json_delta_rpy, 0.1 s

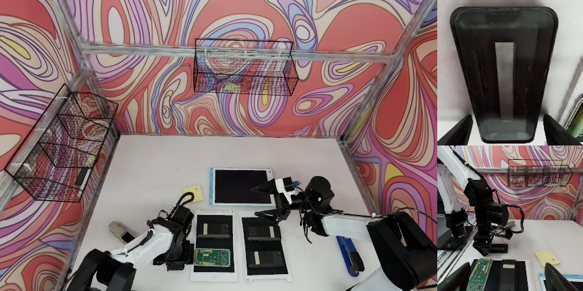R 278 -39 214, 0 100 0, 100 0 -1, 80. L 170 225 14, -1 0 -100, -1 -100 0, 75. Camera -87 114 894, 66 -4 -75, -3 -100 3

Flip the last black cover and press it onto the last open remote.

{"right": {"grip": 0.89}, "left": {"position": {"x": 0.0, "y": -0.3, "z": 0.1}, "grip": 0.83}}
